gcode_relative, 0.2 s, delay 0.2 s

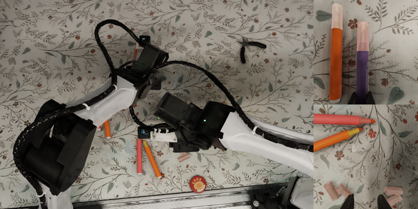R 199 -12 83, 13 23 -96, 99 -4 12, 27. L 406 51 30, 51 -11 -86, -16 -99 3, 14. Camera 50 46 849, 30 -2 -96, -9 -100 -1

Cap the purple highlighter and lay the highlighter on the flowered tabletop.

T1 G91 G1 X-2.6 Y-0.5 Z-8.7 A-1.6 B0.7 C3.6 S26.1
T2 G91 G1 X0.1 Y0.1 Z0.7 A0.1 B-0.2 C0.1 S0.0
